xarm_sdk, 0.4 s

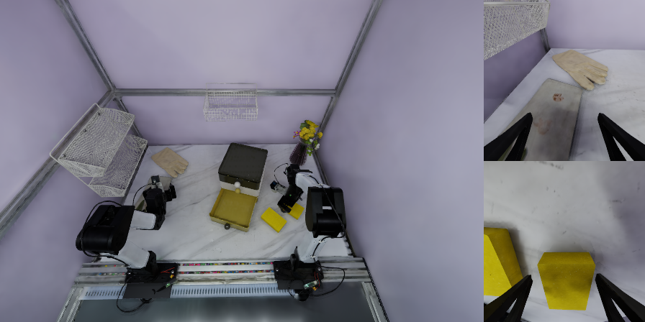R 291 -310 30, -4 2 -100, 76 -65 -4, 90. L 372 344 75, 88 31 -37, 28 -95 -11, 95. Camera -122 -59 891, 63 -2 -77, -2 -100 1
right.set_servo_cartesian([291.4, -310.4, 30.0, -177.6, 0.2, 49.5])
right.set_gripper_position(808)
left.set_servo_cartesian([372.0, 344.4, 75.3, -163.3, -67.0, 1.2])
left.set_gripper_position(850)

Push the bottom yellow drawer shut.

right.set_servo_cartesian([248.1, -264.3, 97.7, -182.0, -10.9, 30.4])
right.set_gripper_position(596)
left.set_servo_cartesian([372.1, 344.4, 75.5, -163.3, -67.1, 1.2])
